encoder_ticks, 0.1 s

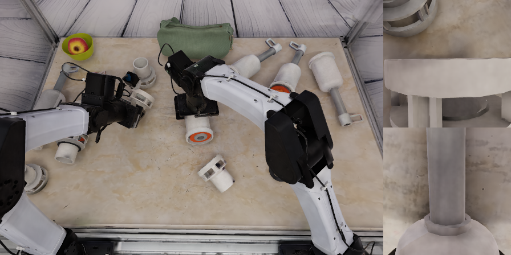R joints 40 136 115 -59 6 31, 399 2 42, 21 3 -98, 14 -99 0, 70. L joints -11 104 52 -1 10 12, 415 197 36, 56 -28 -78, -45 -89 0, 51. Camera 5 1 695, 47 2 -88, 1 -100 -1
2506,3594,3359,1371,2120,2400,70,1927,3230,2641,2035,2163,2187,51

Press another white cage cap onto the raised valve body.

2506,3595,3356,1369,2121,2400,54,1930,3173,2653,1945,2167,2189,34
